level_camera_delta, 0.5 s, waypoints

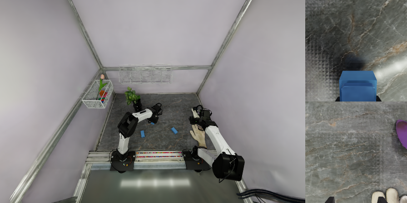R 369 760 408, -6 78 62, 100 0 10, 47. L 6 863 435, 7 98 16, 91 0 -42, 31. Camera 900, 0 78 63, 100 0 0

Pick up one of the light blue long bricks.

R500500500500500500501 L485504508507491497486
